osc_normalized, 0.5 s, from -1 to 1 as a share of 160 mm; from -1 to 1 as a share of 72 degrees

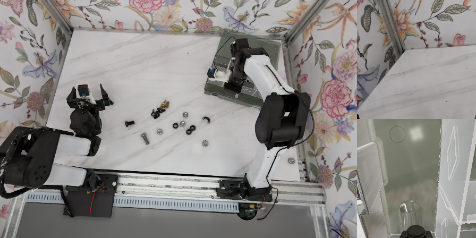R 423 -246 56, 6 -1 -100, 95 -30 6, 15. L 353 339 129, 94 32 -9, 30 -93 -22, 95. Camera 30 -35 792, 31 1 -95, 5 -100 0

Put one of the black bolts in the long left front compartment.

[-0.069, -0.006, -0.125, -0.005, 0.025, 0.001, 1.00, 0.000, 0.000, 0.000, 0.000, 0.000, 0.000, -1.00]
